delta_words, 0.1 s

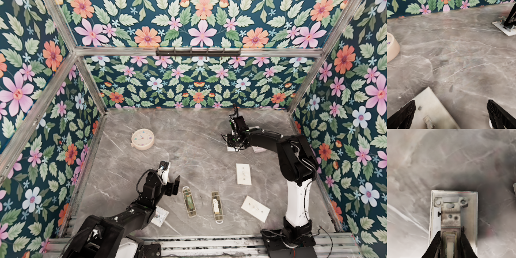R 228 893 612, -4 87 50, 100 2 5, 21. L -97 839 391, 29 48 83, 95 -1 -32, 91. Camera 923, 1 79 61, 100 -2 0

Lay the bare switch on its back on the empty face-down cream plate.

R right 2 down 7 away 6 tipaway 2 cw 2 tipright 1 close 21 L right 0 open 1
